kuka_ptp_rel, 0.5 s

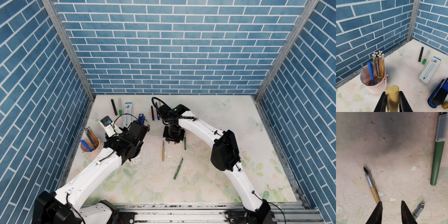R joints 43 141 134 -80 -2 53, 356 33 67, 1 7 -100, -18 -98 -7, 24. L joints -29 70 57 -49 -64 -59, 294 314 242, 62 68 -38, 74 -67 0, 17. Camera -120 73 888, 64 -2 -77, -1 -100 1

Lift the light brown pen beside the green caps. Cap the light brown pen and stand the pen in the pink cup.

R: PTP_REL {A1 4.76, A2 3.67, A3 2.57, A4 1.14, A5 0.00, A6 -2.75}
R: GRIP(23.6)
L: PTP_REL {A1 24.92, A2 -9.67, A3 -10.21, A4 29.87, A5 13.53, A6 23.83}
L: GRIP(0.0)
